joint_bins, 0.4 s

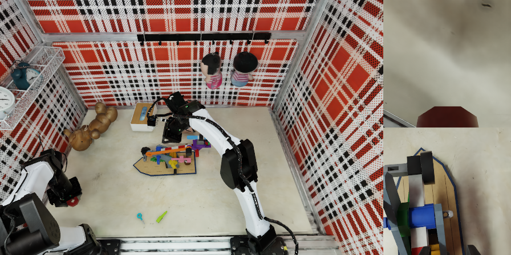R joints 35 127 123 -62 -25 -47, 391 48 179, 8 56 -83, 100 -7 5, 29. L joints 28 76 49 -67 -6 -10, 161 406 85, -11 6 -99, 59 -80 -11, 40. Camera -133 -64 879, 64 0 -77, -1 -100 -1

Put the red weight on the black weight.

128 128 128 128 128 128 78 88 98 115 131 106 106 0
